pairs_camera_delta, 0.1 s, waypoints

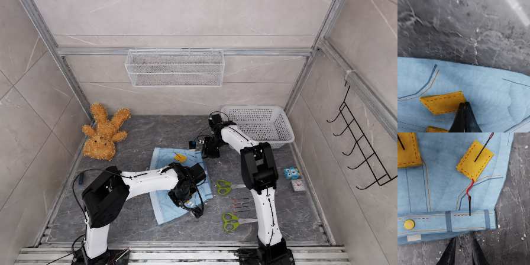R 26 112 994, -44 54 72, -10 -82 56, 21. L -69 288 879, -4 57 82, -78 50 -38, 0. Camera 883, 1 -65 -76

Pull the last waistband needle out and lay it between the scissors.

R: position x=-13 y=-11 z=-2 rotation rx=+1.2 ry=-2.1 rz=+1.1 grip=+1 | L: position x=-1 y=+10 z=+15 rotation rx=+0.0 ry=-0.3 rz=+1.0
